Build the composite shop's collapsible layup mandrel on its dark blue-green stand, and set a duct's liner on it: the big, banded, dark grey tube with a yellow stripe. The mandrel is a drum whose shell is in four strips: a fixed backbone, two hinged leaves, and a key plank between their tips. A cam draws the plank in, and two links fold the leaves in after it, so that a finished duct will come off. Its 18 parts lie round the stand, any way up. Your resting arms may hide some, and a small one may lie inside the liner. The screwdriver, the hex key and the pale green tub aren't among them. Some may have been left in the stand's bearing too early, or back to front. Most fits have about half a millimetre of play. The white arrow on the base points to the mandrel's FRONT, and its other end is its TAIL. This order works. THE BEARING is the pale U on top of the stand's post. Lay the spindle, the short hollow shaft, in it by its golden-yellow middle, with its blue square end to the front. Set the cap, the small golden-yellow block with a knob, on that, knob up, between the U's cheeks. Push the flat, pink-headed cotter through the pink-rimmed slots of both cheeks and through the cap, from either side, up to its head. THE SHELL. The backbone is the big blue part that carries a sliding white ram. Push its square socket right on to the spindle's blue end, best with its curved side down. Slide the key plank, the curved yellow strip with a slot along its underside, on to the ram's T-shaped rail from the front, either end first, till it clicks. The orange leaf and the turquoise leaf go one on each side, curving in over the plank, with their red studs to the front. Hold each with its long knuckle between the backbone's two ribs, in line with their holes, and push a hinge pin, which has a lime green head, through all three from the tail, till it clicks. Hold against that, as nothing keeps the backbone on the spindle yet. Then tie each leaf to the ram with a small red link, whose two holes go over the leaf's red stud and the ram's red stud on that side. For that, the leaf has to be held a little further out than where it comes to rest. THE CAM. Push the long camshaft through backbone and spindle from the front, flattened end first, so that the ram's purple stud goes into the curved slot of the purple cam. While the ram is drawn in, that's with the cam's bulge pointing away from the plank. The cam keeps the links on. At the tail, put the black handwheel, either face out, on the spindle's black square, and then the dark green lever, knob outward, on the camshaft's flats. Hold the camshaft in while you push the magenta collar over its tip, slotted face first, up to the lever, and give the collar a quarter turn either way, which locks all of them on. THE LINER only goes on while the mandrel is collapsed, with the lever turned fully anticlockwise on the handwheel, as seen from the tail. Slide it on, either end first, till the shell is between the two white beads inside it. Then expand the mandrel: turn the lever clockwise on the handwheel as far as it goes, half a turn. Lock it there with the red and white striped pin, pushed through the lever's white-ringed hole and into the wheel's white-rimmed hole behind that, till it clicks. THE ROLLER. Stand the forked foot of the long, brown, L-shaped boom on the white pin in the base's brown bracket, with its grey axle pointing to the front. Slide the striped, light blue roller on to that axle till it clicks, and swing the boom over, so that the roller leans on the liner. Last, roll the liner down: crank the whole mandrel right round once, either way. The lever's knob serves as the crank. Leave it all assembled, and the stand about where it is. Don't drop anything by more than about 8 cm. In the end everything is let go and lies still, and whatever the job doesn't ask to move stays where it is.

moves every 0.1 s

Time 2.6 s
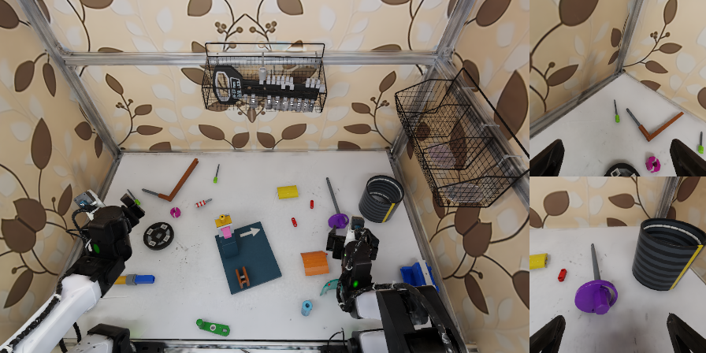C552 R562705357520530593598495481092 L392674357452531582580477556092

R486496503502499501490
R472492507504497501490
R467489509506497501494
R467484511508498502489
R467478512510500502489
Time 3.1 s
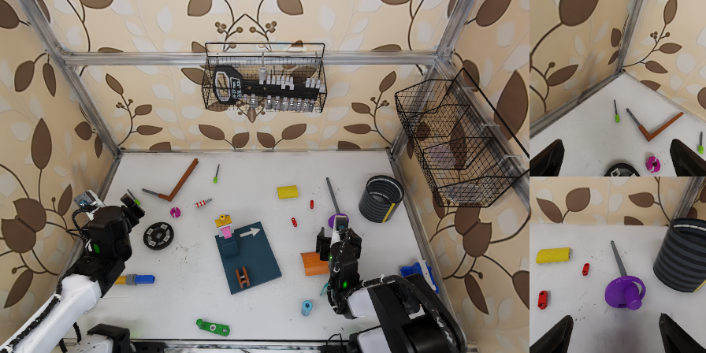C552 R549706357512530595599493490075 L392674357452531582580477556092

R464477512510499503494
R463478509510499503490
R463479506510499503490
R464480504509499503494
R463479502509498504489
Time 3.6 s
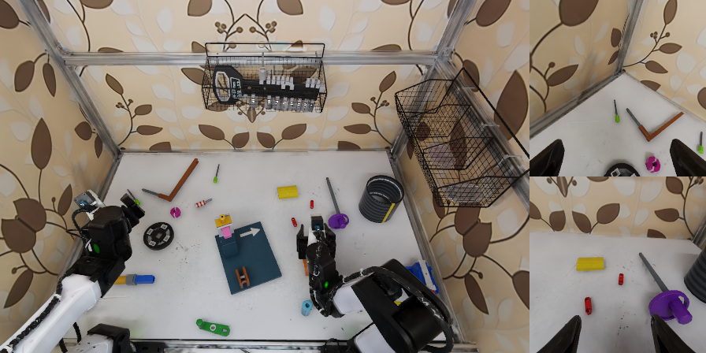C552 R532703359502524597600493499060 L392674357452531582580477556092

R463479499510498504490
R464481497509498504495
R464482493509498504489
R464479491509498505489
R464479489509498505494
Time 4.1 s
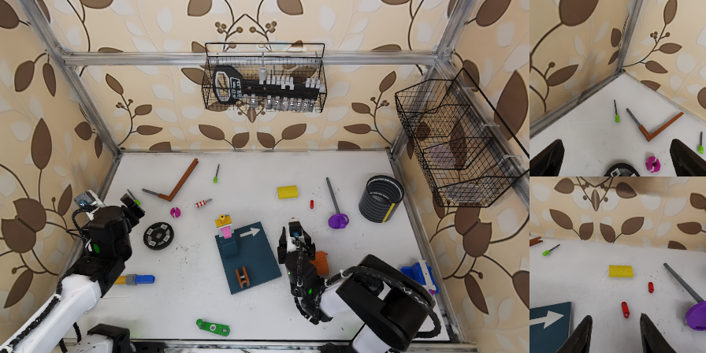C552 R515699354492517598599494509042 L392674357452531582580477556092

R465480487508497505500
R466481485508497505500
R467482483508497505500
R466482482507496505500
R466481481507496504500
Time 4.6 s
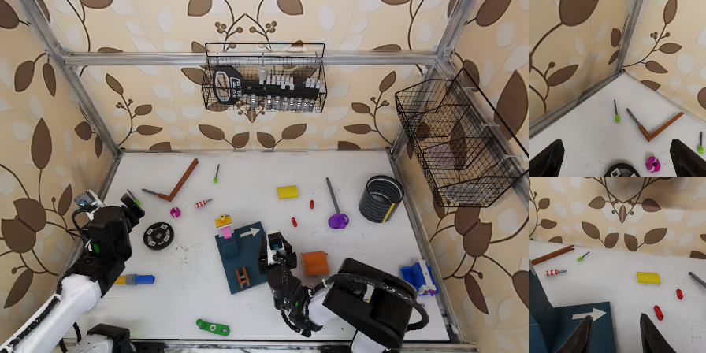C552 R500695346481510598598497519042 L392674357452531582580477556092

R466480481507496504500
R465482482506496504500
R465484483506495503500
R467485485505496503500
R476488490504498503500
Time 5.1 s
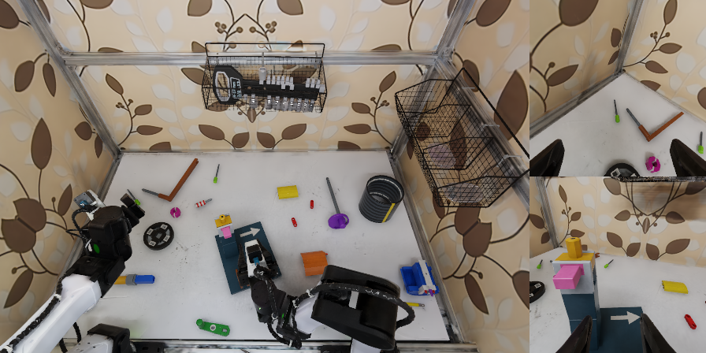C552 R485691338471504595596498530042 L392674357452531582580477556092

R479489493504499503500
R481490495503499502500
R481491496503499502500
R482491496503499502500
R485493497503499502500
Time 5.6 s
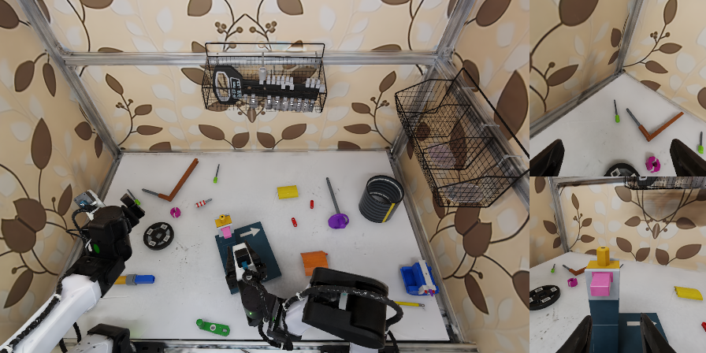C552 R478689336467501594594499533042 L392674357452531582580477556092

R488494497
R489493497
R489492498502500502500
R488493498
R490495498502500501500
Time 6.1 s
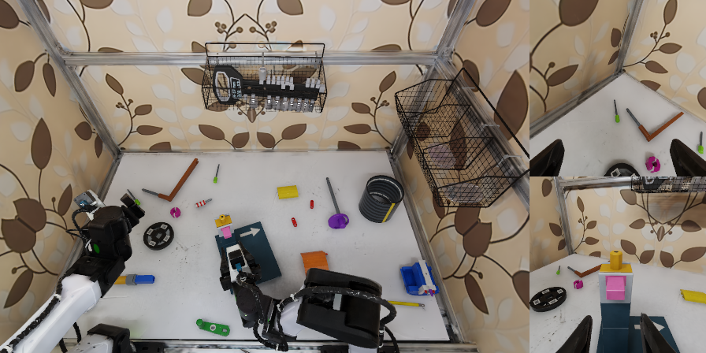C552 R474688335466499594594499534042 L392674357452531582580477556092

R492496498
R495496499
R497496500
R497495500
R497496500
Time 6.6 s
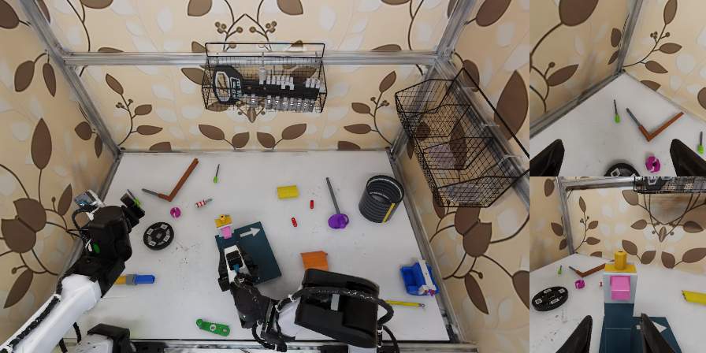C552 R473688335465499594594498535042 L392674357452531582580477556092

R497496500
R497497500
R499498500
hold
hold
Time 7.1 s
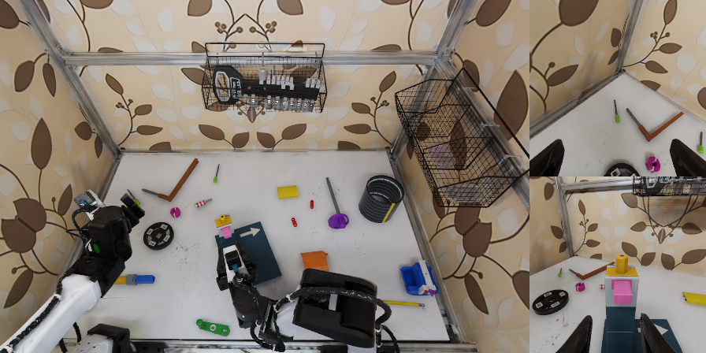C552 R473687335466498594594499534042 L392674357452531582580477556092

hold
hold
L510500501496507502494
L521500501492514504494
L529499501489520507490
L534496501488523508493
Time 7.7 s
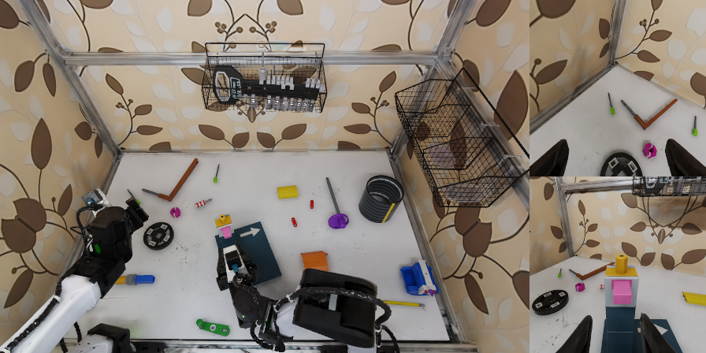C552 R473687335466498594594499534042 L397676358461535585586482547082

L535493500487525509491
L536495499486526509494
L536497498486526510491
L537499496486527510493
L536500495486527510491
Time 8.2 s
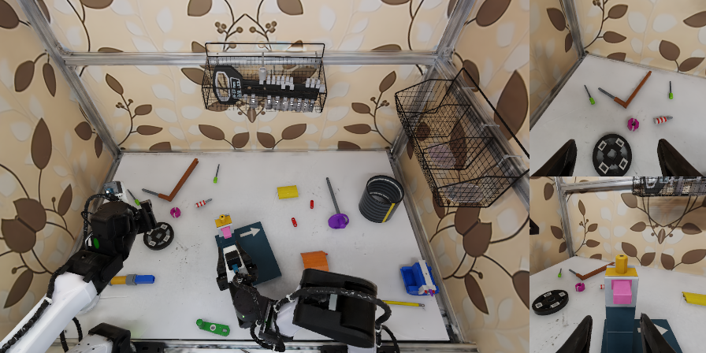C552 R473687335466498594594499534042 L410674358484545588598495520068

L536500495486526510494
L535500495486526509491
L535500494487526509493
L534500493488526509490
L534500492488526509493
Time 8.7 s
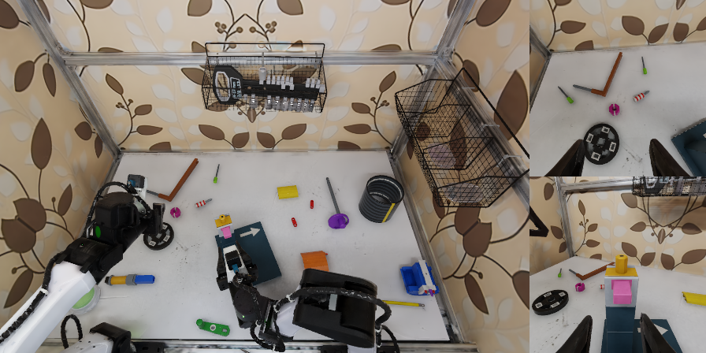C552 R473687335466498594594499534042 L422673357504557582599506491054

L534499492488526508491
L533499491489526508494
L533499490489526508491
L533500489489527508494
L533499488489527507500
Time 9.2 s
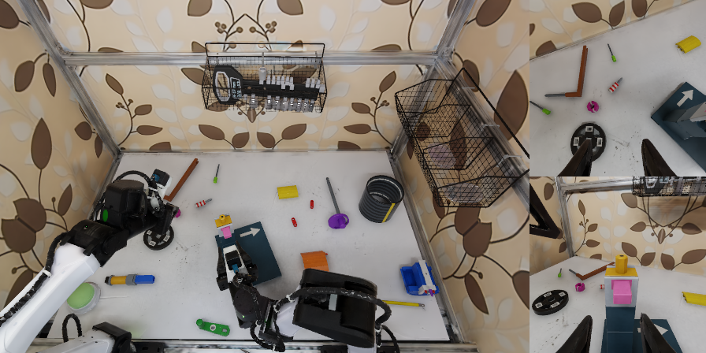C552 R473687335466498594594499534042 L434673356522568570591511461042

L532499488490527507500
L532500486490527507500
L532500486490527506500
L531500485490527506500
L530500485490527506500
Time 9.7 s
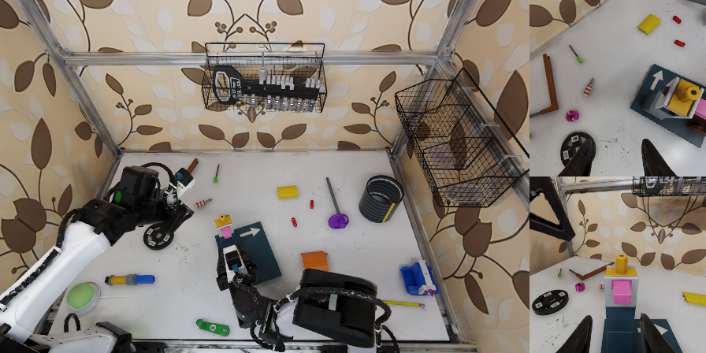C552 R473687335466498594594499534042 L445673354536577553575511434042

L530500484490528506500
L530500483489528505500
L528501484490526505500
L524501484491523504500
L520501485492520503500
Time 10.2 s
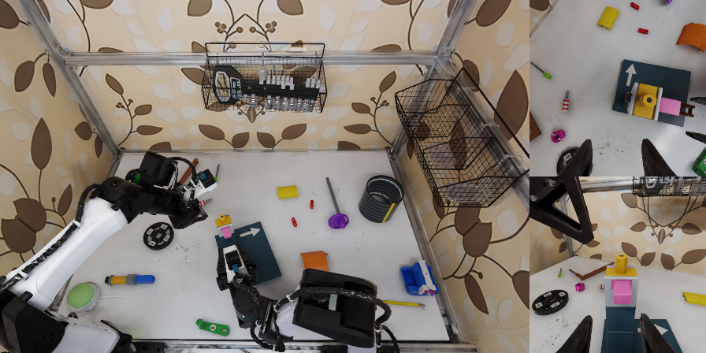C552 R473687335466498594594499534042 L456673352543583534552507415042

L516500487493516502500
L514499489494513502500
L513499490495512501500
L512499491495511501500
L511499491495510501500
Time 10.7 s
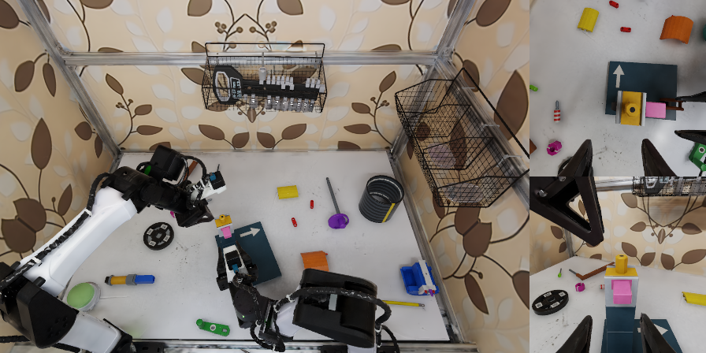C552 R473687335466498594594499534042 L460673352545586525541505409042

L511499492496509501500
L509499491496507500500
L506499492497506500500
L503499493497504500500
L503498494497504500500
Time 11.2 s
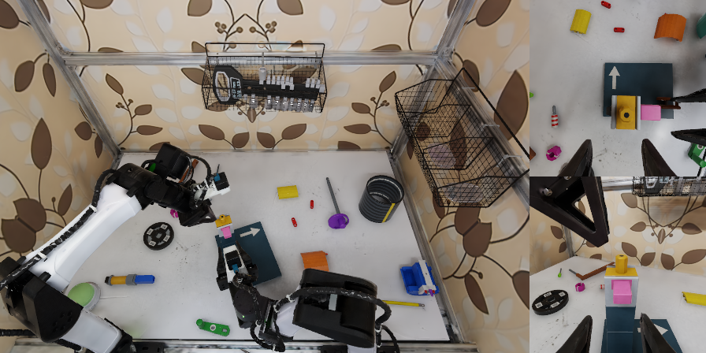C552 R473687335466498594594499534042 L462673351546586522537504407042

L503499494497503500500
L503499494497503499500
L502500494497502499500
L502500495
L501500497
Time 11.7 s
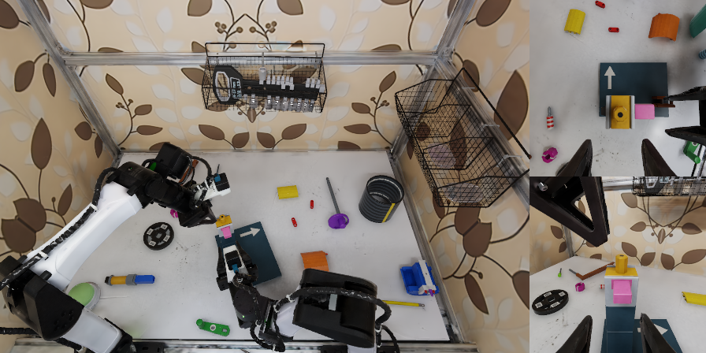C552 R473687335466498594594499534042 L463673350547587518534501406042

L501499499
hold
hold
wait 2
R498499506500499500500 L505506504
R495498513499498500500 L510512507502499500500
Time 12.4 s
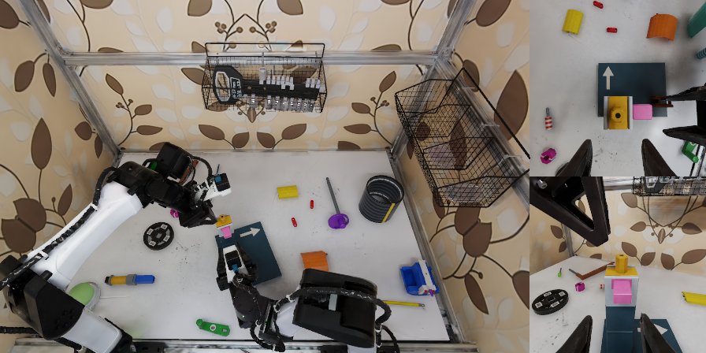C552 R472687335466498594594499534042 L464673349547586518534501406042

R495496518 L513517508
R495495520 L512520508
R495495518 L508521507500497501500
R495496515 L505521508500496501500
R496497513500499502500 L503519506500496502500
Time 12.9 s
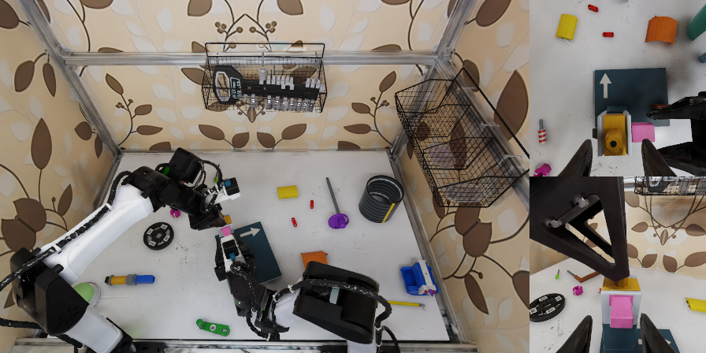C552 R471686341465499594594498535042 L469678350548586517532501405042

R497498512 L501518505499496502500
R498499509 L500513504500497502500
R498497507 L498511504500497502500
R499497505 L497509503500497502460
R499497505 L496508503500497502460
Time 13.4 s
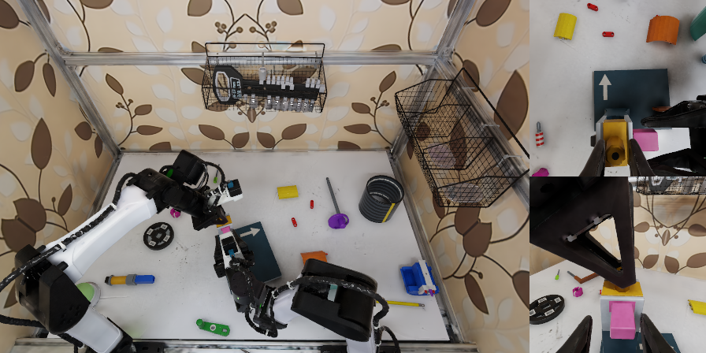C552 R470686343464499593593498536042 L470680351548586517532501405018

R500498505500501502460 L496509502500497502482
R500497505500501502460 L496509501499497502485
R498498503500499502480 L496509501499498502485
R496498501500498502482 L497509501499498502485
R496498501500498502482 L497508501499498502490
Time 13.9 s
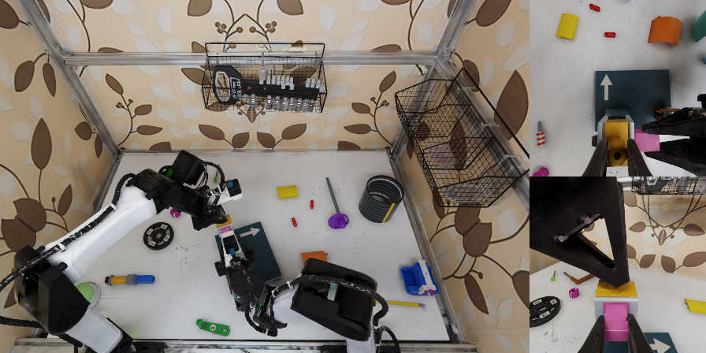C552 R471686344467499594594498533019 L470680351548586518533501405016

R496498501500498502482 L497508501499498502490
R498497498 L497508501499498502490
R500497494501499502490 L497508501499498502490
R502497490 L497509501499498502490
R504497486 L497508501499498502490
R507497483 L497508501499498502490
R508497479 L497509501499498502490
R510498475 L497508501499498502490
R512498471 L497508501498498503490
R513498467 L497509501498498503490
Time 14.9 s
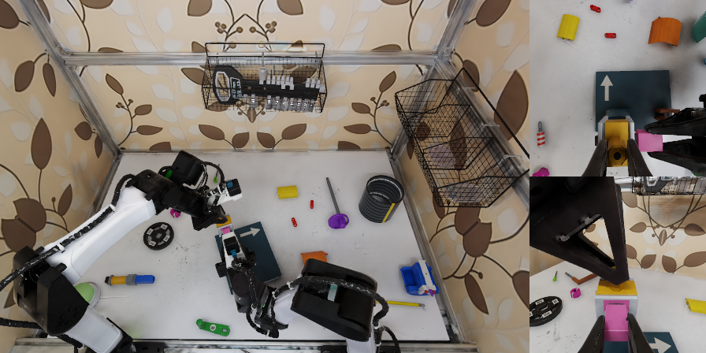C552 R472686342466498594594499534019 L470680351549585519533502406016

R514498465 L497509501498498503490
R513497470 L496508500498499503490
R512497474 L496508500498499503490
R512497473 L496508500498499503490
R511497473 L496508500498499503490
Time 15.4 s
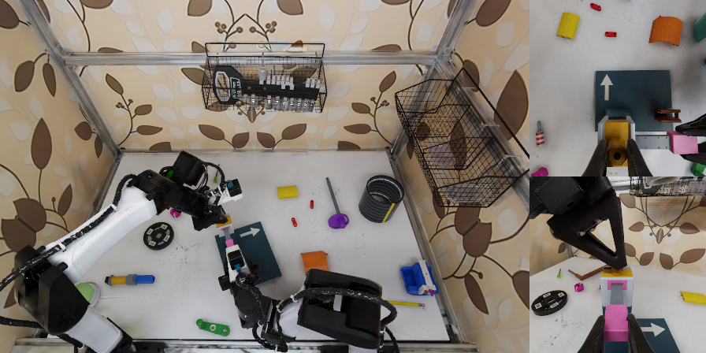C552 R474686334466498594594500534019 L470681351548586518534501406016

R510497479 L496506500
R510495484 L497500500
R513494487 L499493501
R515493488501503501490 L501491501502500498490
R515493491501503501490 L501491501502500498490
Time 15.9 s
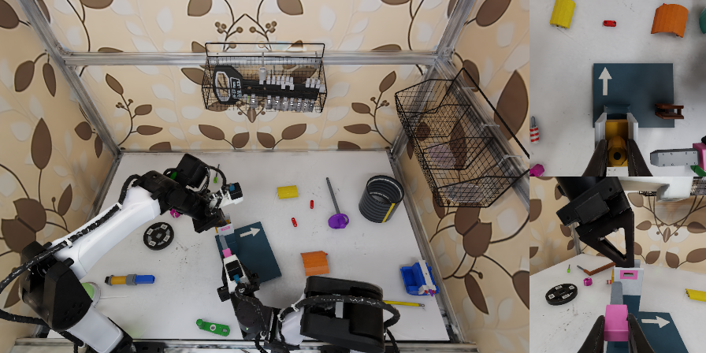C552 R473687328462498592592499538019 L469684351545588516534500406016

R515494494501504501490 L501491500502500498490
R514494496501504501490 L501491500502500498490
R514494497501504500490 L502491500502500498490
R514495497501504500490 L501492500502500498490
R514495497501504500490 L501492501502500498490
R511495498501504500490 L501493501
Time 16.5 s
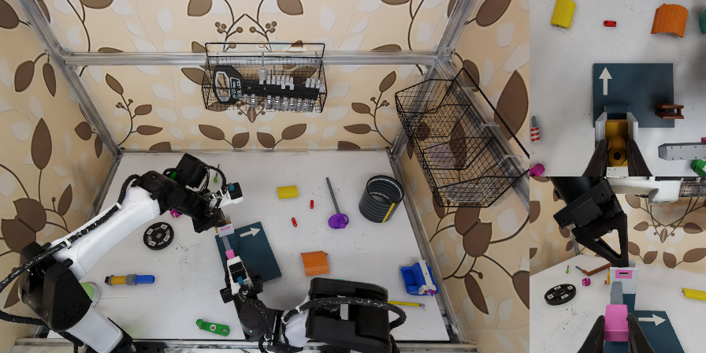C552 R475686327463498593593500537019 L468684351545588516534500406016

R507497499 L502493500
R504498499 L502493500
R502500500 L502494501
L502494501
L502494501
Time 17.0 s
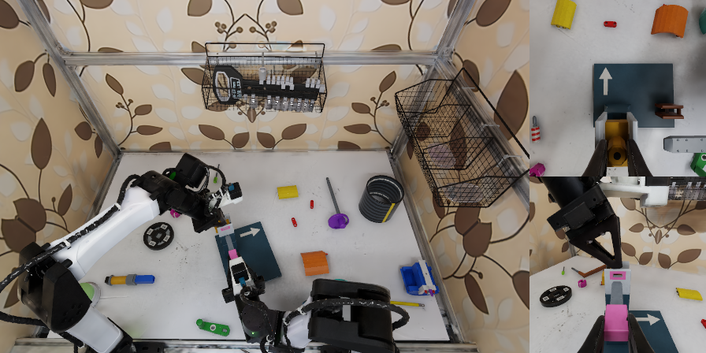C552 R477685327466497594594499534019 L468683351545588517534500406016

L502495501
L502495501
L502495501
L502496501
L502496501
L502496501
L502496501
L501497501
L502497501
L502497501
L502498501
hold
L500507501
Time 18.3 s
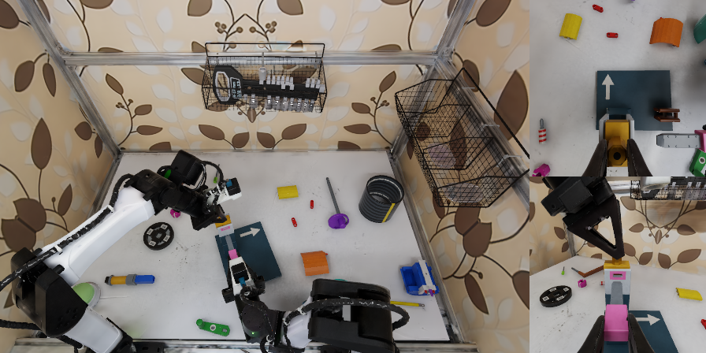C552 R477685327466497594594499534019 L469678351548585520535502406016

L498514501498500503490
L497517500497500504490
L497517500497500504490
L496511499496500504490
L496506497495500505490
L494496500497499504490
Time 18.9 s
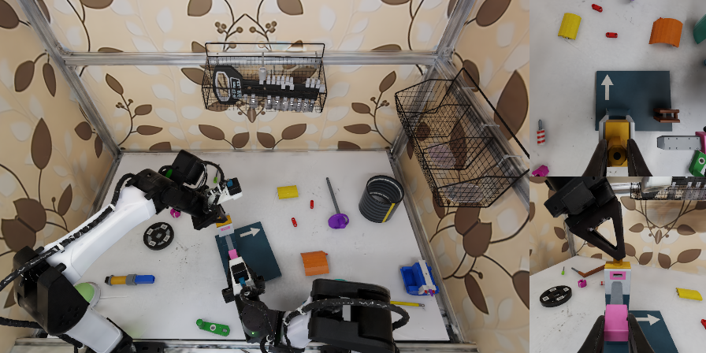C552 R477685327466497594594499534019 L470679351548586518535501406016

L492484503500499503490
L483482511504496502490
L475486517507493501490
L463500521508490502490
L453508525511487503490
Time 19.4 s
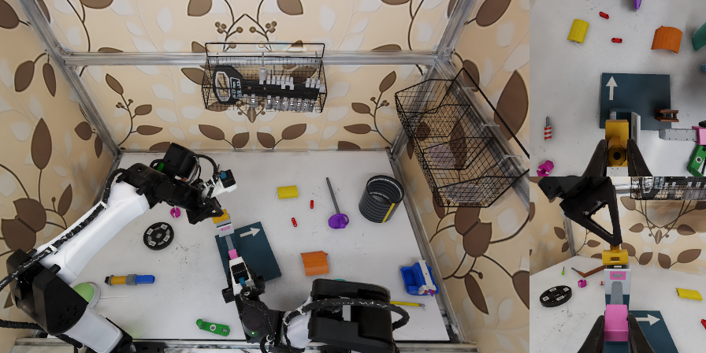C552 R477685327466497594594499534019 L465674355550583524540502408016

L457512522510488504490
L464523511505492504490
L471529505503494503490
L474526501503496502490
L475525498503496501490
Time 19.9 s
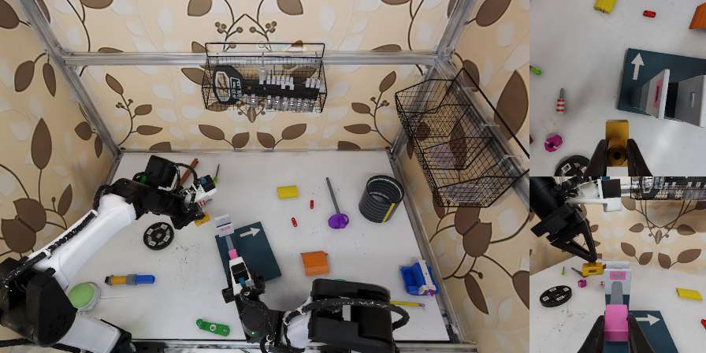C552 R477685327466497594594499534019 L451686358543585531551505414016

L478525497503497501490
L481526493502498500490
L482529489500499500490
L484530487499499500490
L486529485499499499490
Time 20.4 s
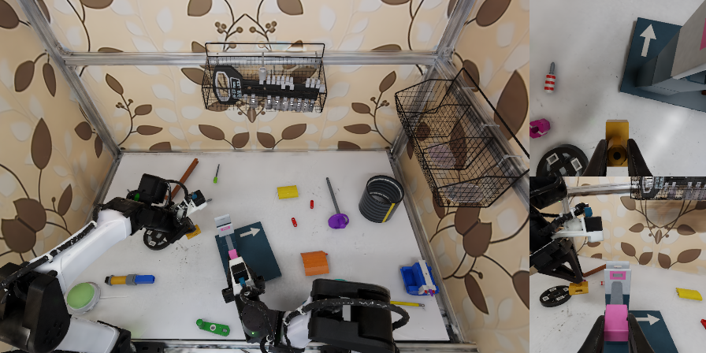C552 R477685327466497594594499534019 L443700354540587530556503417016

L488528485499500499490
L490524487
L493519490500501499490
L495515491
L496512492501501499490
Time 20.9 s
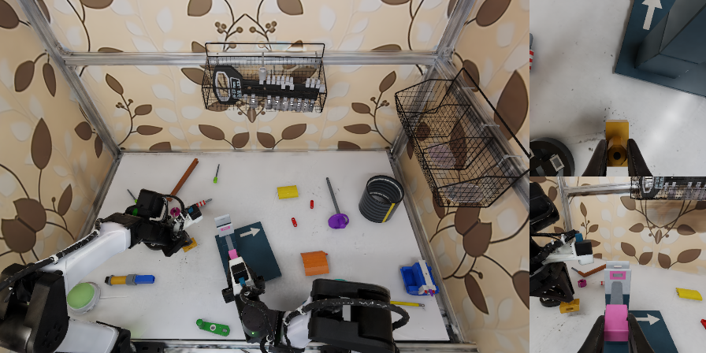C552 R477685327466497594594499534019 L439710349539588528558501418016

L497511492
L497509493500501499490
L498507494
L498507494
L498508493499502499490
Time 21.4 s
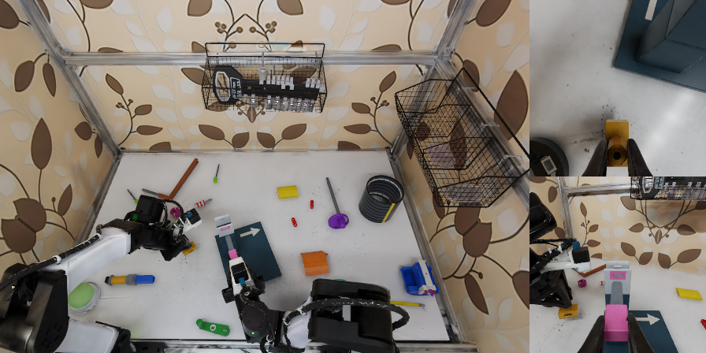C552 R477685327466497594594499534019 L438714348539587529558501419016

L498509492
L498507493
L499506493
L499505493
L499504493
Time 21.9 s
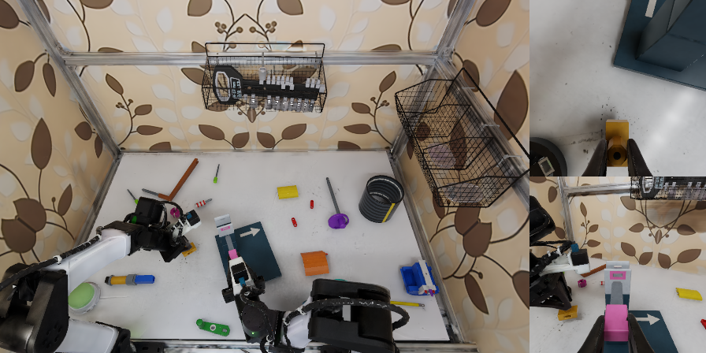C552 R477685327466497594594499534019 L438714348540587529558501419016

L499505493
L499505493
L499504493
L500502495
L500501497
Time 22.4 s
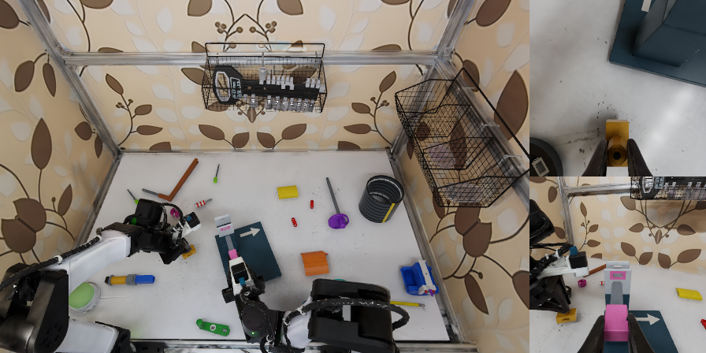C552 R477685327466497594594499534019 L438716347541587528557500418016

L500500498
hold
hold
L502503502500498499490
L506507506502498497490
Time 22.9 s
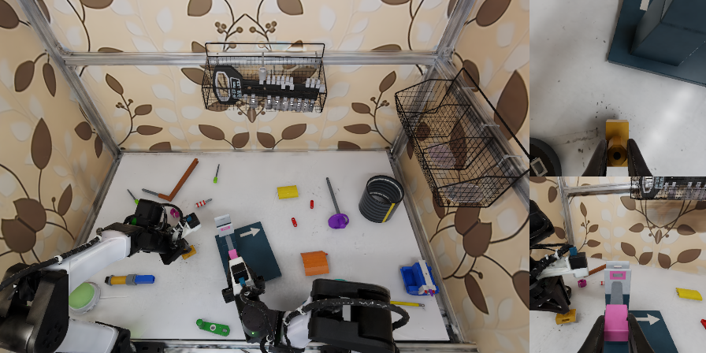C552 R477685327466497594594499534019 L438716346541587528557500418016

L506510505502498497490
L506512505502498497490
L505511504500498498490
L504510503
L503507503
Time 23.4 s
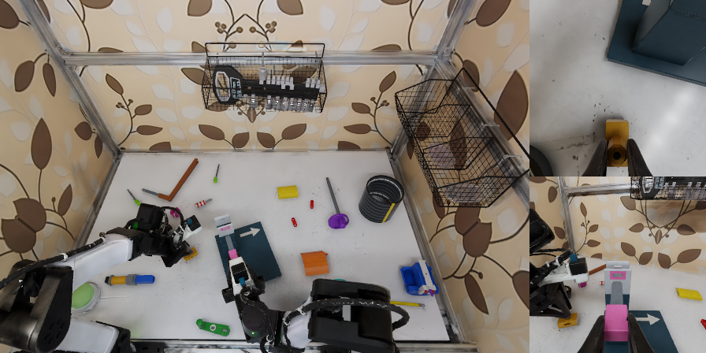C552 R477685327466497594594499534019 L438719346542586529558499418016

L503505503
L503504503499498499515
L503503503499498499515
L503503503499499499513
L502504502
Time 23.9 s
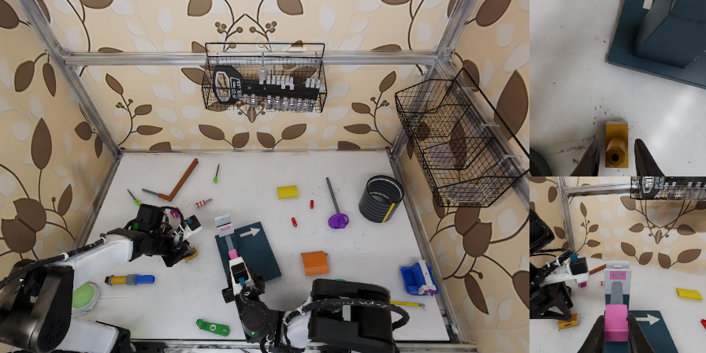C552 R477685327466497594594499534019 L439719347543585530558499418029

L501504501
L501503500
L498495496
L494488491498500501500
L488477490499500501500
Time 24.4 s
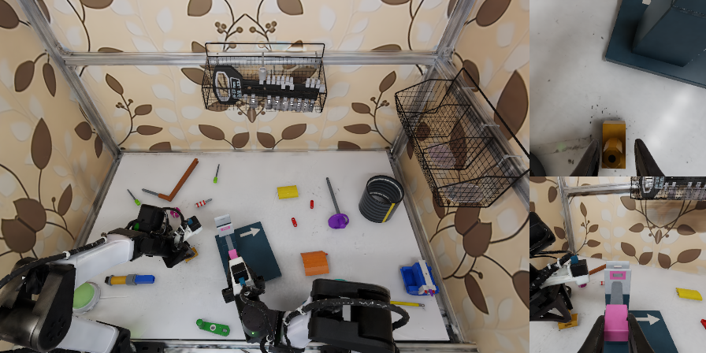C552 R477685327466497594594499534019 L438720345543586528558497419029

L484467491501500500500
L487471495
L492483495
L497495493
L498498494
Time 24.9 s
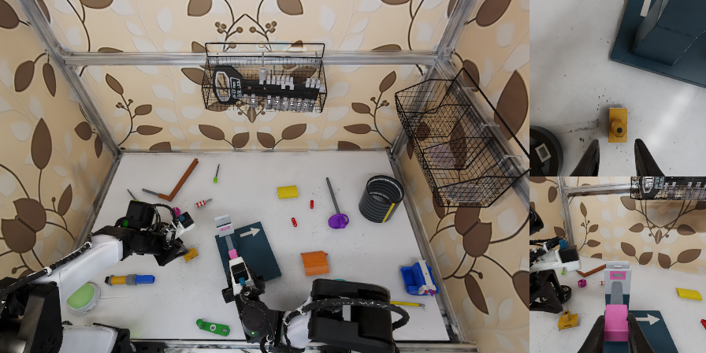C552 R477685327466497594594499534019 L436713344543585529560498420029

L498497497
L498497498
L498496499
L498496501
L499496502
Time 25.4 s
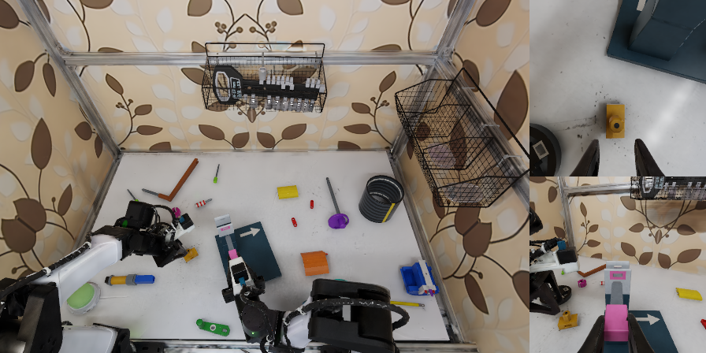C552 R477685327466497594594499534019 L435712343543586528558497419029

L500497502
hold
hold
hold
L488502491499507503505
L476505483498514506505
